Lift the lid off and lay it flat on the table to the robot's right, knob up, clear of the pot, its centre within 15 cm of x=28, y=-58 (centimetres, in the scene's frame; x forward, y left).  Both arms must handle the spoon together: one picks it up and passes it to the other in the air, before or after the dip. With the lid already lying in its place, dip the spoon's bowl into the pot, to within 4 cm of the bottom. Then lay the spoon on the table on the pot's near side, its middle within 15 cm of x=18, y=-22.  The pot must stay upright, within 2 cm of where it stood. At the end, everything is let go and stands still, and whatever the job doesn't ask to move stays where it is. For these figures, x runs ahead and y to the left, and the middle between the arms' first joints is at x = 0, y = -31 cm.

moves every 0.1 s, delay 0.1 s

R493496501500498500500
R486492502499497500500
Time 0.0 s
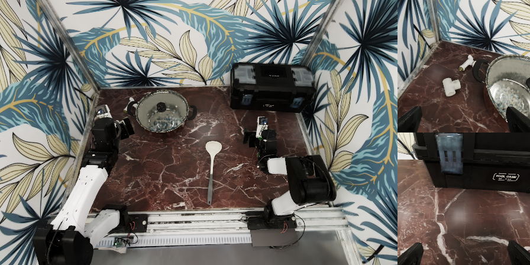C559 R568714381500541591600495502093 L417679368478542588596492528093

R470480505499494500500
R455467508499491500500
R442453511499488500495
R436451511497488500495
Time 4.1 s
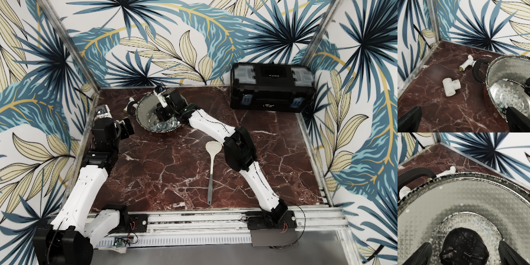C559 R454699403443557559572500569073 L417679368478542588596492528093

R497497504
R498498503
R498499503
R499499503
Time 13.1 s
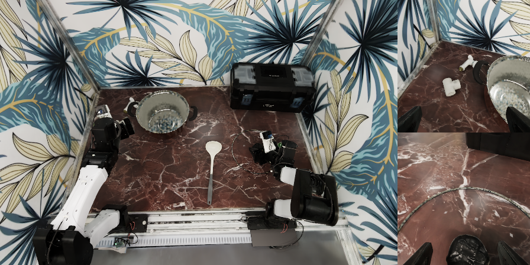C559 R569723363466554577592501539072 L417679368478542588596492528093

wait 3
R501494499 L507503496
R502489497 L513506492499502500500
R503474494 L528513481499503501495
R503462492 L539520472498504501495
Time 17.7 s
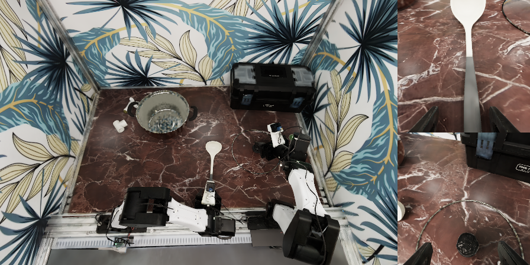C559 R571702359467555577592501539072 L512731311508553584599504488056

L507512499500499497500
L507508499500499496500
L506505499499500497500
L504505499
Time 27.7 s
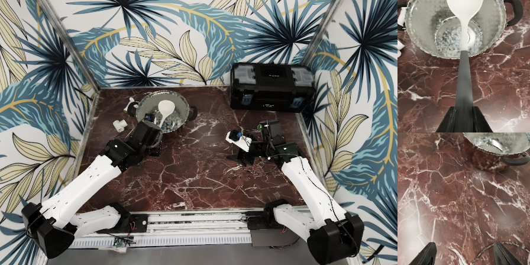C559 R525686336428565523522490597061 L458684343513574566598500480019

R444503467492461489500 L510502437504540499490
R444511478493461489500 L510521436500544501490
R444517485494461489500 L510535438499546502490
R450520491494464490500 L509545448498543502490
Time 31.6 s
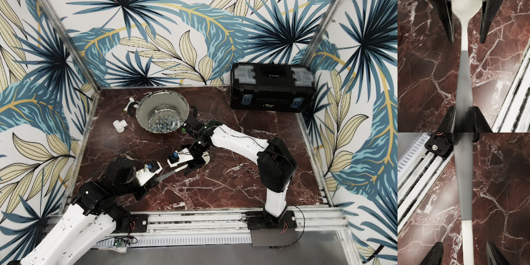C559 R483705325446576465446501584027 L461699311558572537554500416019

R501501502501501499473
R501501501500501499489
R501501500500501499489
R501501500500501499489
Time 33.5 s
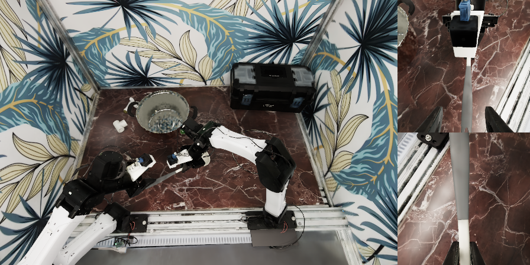C559 R483711326452582468448502585012 L459684311559569541556501417048

R496552516510502486490 L498509491496504502500
R496549515509502490490 L499508493497503502500
R498546512507502493490 L499507493497503502500
R499537508505502496490 L500506494497503501500
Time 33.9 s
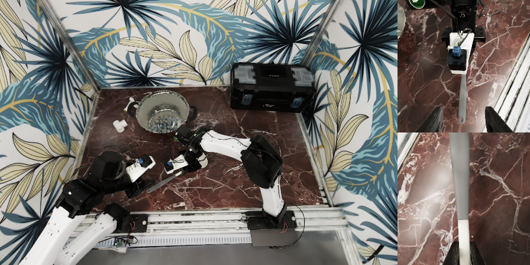C559 R481725328462589475448502586012 L458685310559571540555501417048

R498528506503502498490 L500505496498502501500
R497519505 L500504497
R497513505 L500503499
R498510503 L500503500
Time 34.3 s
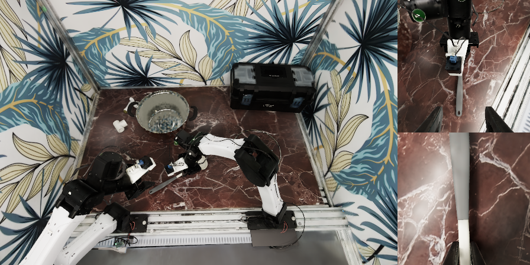C559 R482731329463590477449501586012 L459685308559571538553500415048

R499509502 L500503500
R501509501 L500503500
R501509501 L500502501
R502509500
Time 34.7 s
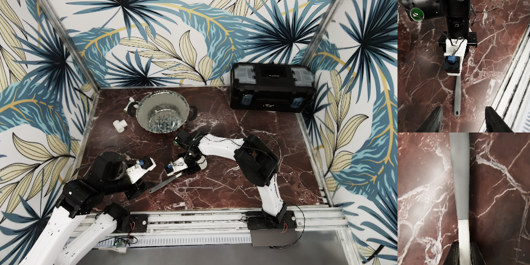C559 R481731329462590477449500586012 L458686308559572537553500415048

R502508500
R501505500500500499523
R500501500500500500523
R500500500500500500518
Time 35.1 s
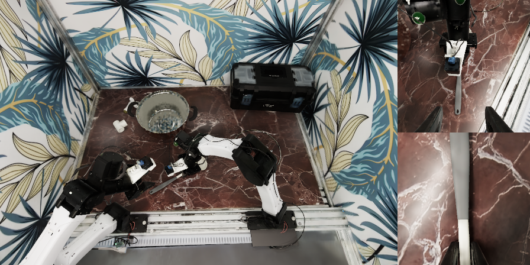C559 R481733329463590477450501586033 L458686308559572537553500415048

hold
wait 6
R501496500
R501493500
R503482502
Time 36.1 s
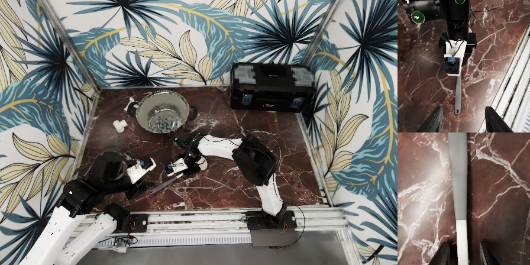C559 R481733329463590478450501586033 L458686308559572537553500415048

R503471503
R505455505
R505440509502500503500
R505433510503500504500
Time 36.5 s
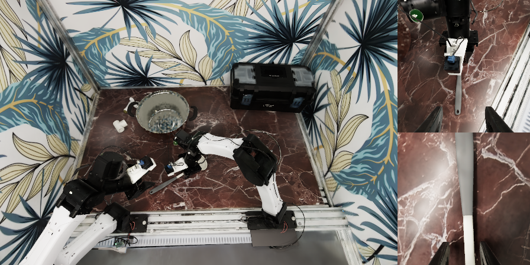C559 R482729329466591475450505586033 L459686308559572537553500415048

R506434509503499504500
R508448505502499503500
R509462502
R508475500
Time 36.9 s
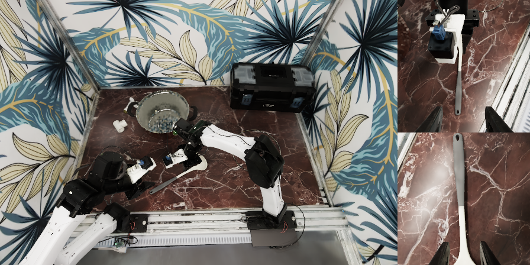C559 R483714331464590477450502587033 L459686308559572537553500415048

R505479501
R502480503503499503500
R500480505503499504500
R499480506504499505500
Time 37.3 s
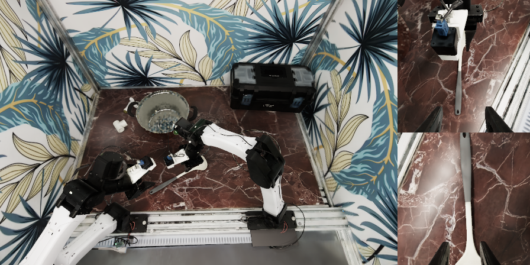C559 R485713330467591475450506586033 L459686308559572537553500415048

R498480506504499505500
R498483505503499504500
R498487503502499503500
R500495501
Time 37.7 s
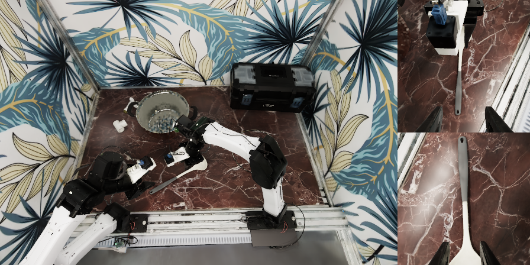C559 R484708332463590478449501586033 L459686308559572537553500415048

hold
R501503499
R500503498
R500503498
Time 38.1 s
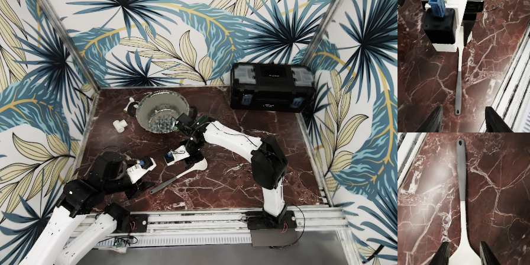C559 R484708332463590478449500586033 L459686308559572537553500415048

R500503499
R500503499
R500502499
R500502499
R500502499
R500502499
R500502499
R500502499
R500502499
R500502499
R501503499
R501502499
R501502500
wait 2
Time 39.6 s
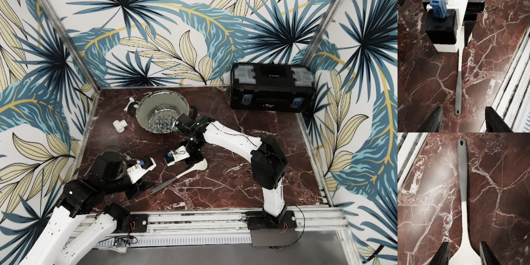C559 R484708331463590477449501586033 L459686308559572537553500415048

hold
hold
hold
hold
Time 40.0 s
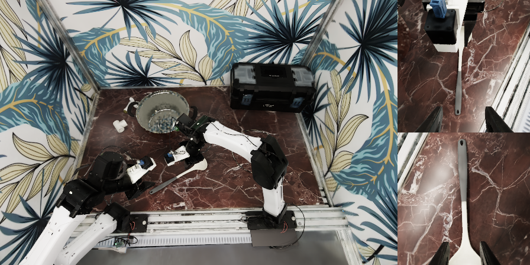C559 R484708331463590477449501586033 L459686308559572537553500415048

hold
hold
hold
hold
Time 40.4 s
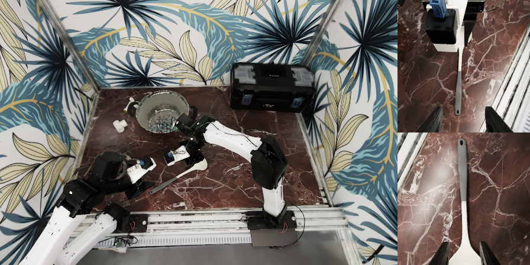C559 R484708331463590477449501586033 L459686308559572537553500415048

done
